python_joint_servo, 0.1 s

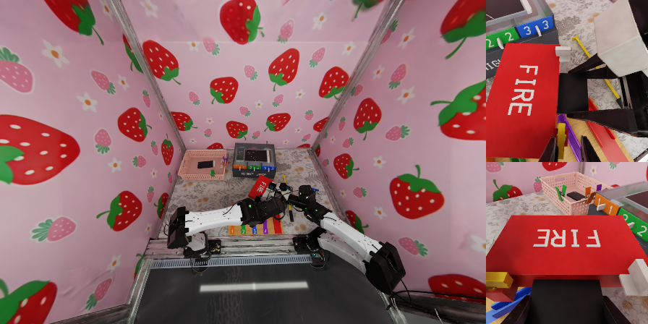R joints 29 50 23 4 -28 -12, 226 -94 175, 49 80 -34, 85 -53 -1, 60. L joints -78 86 77 -42 -34 -36, 172 -49 227, 66 -38 -65, -50 -86 0, 22. Camera -119 87 893, 63 -2 -77, -3 -100 0
right.servo_j([0.510, 0.878, 0.404, 0.063, -0.489, -0.201])
right.gripper.move(0.060)
left.servo_j([-1.358, 1.503, 1.337, -0.731, -0.587, -0.622])
left.gripper.move(0.022)

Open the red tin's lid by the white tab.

right.servo_j([0.440, 0.971, 0.457, 0.044, -0.653, -0.301])
right.gripper.move(0.019)
left.servo_j([-1.282, 1.458, 1.352, -0.738, -0.460, -0.463])
